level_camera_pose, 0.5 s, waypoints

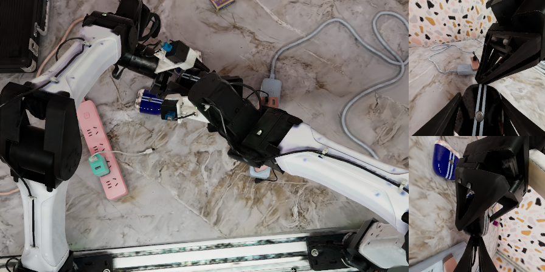R 21 685 272, -23 69 69, -3 -71 71, 9. L -9 704 291, 91 32 -27, -28 -1 -96, 59. Camera 813, 1 97 24, 100 -1 0
R505671318477569569497429571009 L498676323591532473472499404059

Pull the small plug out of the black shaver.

R505671318477569569497429571000 L498676323591532473472499404018
